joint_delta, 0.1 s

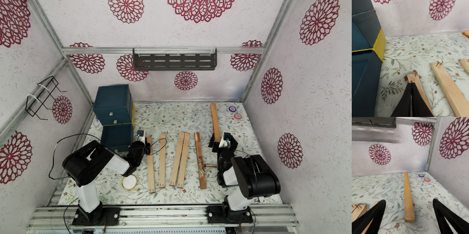R joints 5 92 8 79 16 1, 350 -316 143, 98 -18 -7, -18 -98 1, 93. L joints -35 109 31 52 -26 -12, 384 119 59, 92 -12 -38, -13 -99 0, 0. Camera -111 -55 872, 64 -1 -77, -1 -100 0

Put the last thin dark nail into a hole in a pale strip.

R500500500500500500501 L508526521505508507499
